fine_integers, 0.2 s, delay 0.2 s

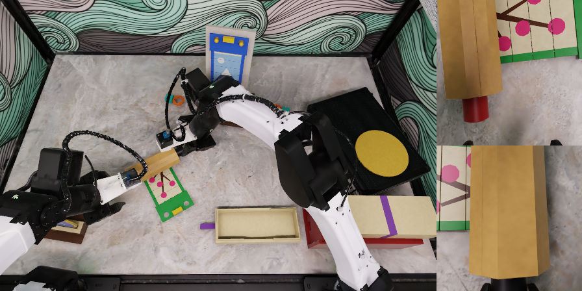R 354 84 40, -18 52 -83, 86 50 12, 24. L 219 234 67, 39 -27 -88, -87 -42 -26, 54. Camera 11 -5 708, 47 -1 -88, 0 -100 1
35426,8425,3986,-12763,-23286,-5314,2393,21874,23376,6713,25259,-16844,7741,5408

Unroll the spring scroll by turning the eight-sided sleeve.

34653,7391,3652,-13067,-22629,-4010,0,23866,23430,7505,26820,-17940,11314,5544
